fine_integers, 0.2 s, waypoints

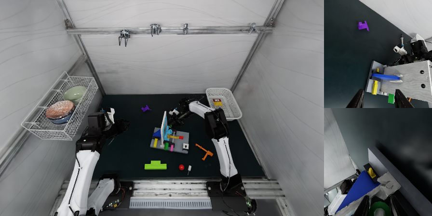R 374 -6 67, -31 78 -54, -5 -59 -81, 26. L 264 242 256, 72 -41 -57, 4 -79 62, 44. Camera -134 37 862, 65 1 -76, 0 -100 -1
37424,-629,6709,-21660,-1248,3776,2597,26364,24192,25592,23262,3821,9656,4351

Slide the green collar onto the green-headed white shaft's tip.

37017,-291,6797,-21602,-1193,4125,2242,26359,24179,25599,23260,3820,9653,4384
